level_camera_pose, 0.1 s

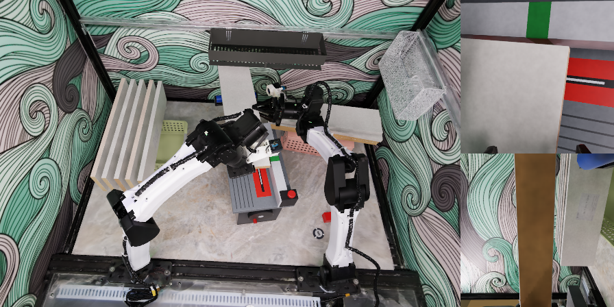R 99 719 605, -100 -1 4, -1 100 1, 15. L 58 688 385, 32 89 33, 24 26 -94, 50. Camera 1000, 2 86 51, 100 -2 0
R525680401400499504499600501015 L514672346532589533524526406050

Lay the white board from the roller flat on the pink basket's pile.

R525681402400500504500600500000
